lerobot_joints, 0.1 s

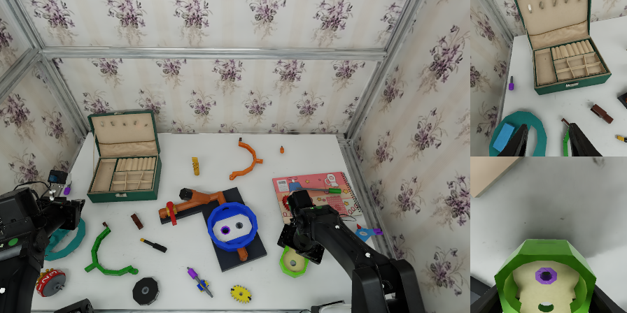R joints 10 79 43 -52 3 39, 213 -269 40, 8 -4 -100, -46 -89 0, 77. L joints 23 51 43 -29 16 23, 284 373 204, 82 5 -57, -6 -99 -16, 42. Camera -113 -62 867, 65 -1 -76, 0 -100 2
{"right_j1.pos": 10.4, "right_j2.pos": 78.9, "right_j3.pos": 43.4, "right_j4.pos": -51.7, "right_j5.pos": 3.2, "right_j6.pos": 38.8, "right_grip.pos": 87, "left_j1.pos": 22.7, "left_j2.pos": 50.6, "left_j3.pos": 43.0, "left_j4.pos": -29.4, "left_j5.pos": 16.2, "left_j6.pos": 22.9, "left_grip.pos": 47}

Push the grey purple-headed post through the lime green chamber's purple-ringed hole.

{"right_j1.pos": 10.4, "right_j2.pos": 78.9, "right_j3.pos": 43.4, "right_j4.pos": -51.7, "right_j5.pos": 3.2, "right_j6.pos": 38.8, "right_grip.pos": 41, "left_j1.pos": 31.4, "left_j2.pos": 55.6, "left_j3.pos": 41.1, "left_j4.pos": -19.6, "left_j5.pos": 23.7, "left_j6.pos": 28.6, "left_grip.pos": 47}
